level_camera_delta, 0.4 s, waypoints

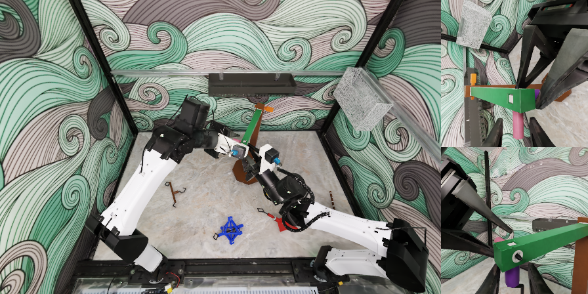R 85 499 422, -55 -31 78, 82 0 57, 31. L 48 472 437, 76 50 42, -24 81 -53, 31. Camera 876, 0 76 65, 100 -1 0

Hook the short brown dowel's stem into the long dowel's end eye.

R522514467500500499501 L473482482500501500501
